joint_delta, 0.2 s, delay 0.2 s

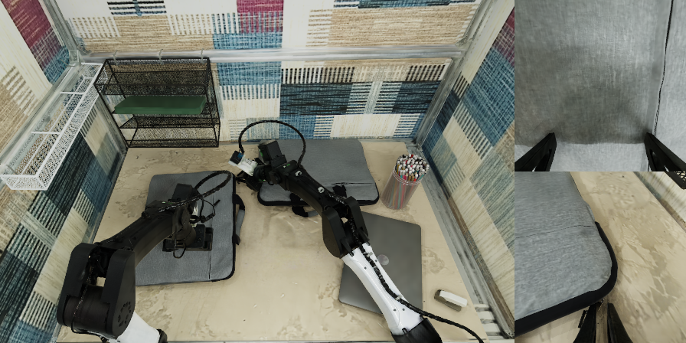R joints 31 165 150 -25 -27 -31, 563 113 25, 35 73 -58, 93 -34 13, 11. L joints -12 90 55 -44 0 -10, 295 244 47, 18 -3 -98, -2 -100 3, 88. Camera -124 40 876, 64 1 -77, -1 -100 -3

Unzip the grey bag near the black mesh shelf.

R502506505501487502489 L500507489465493496501
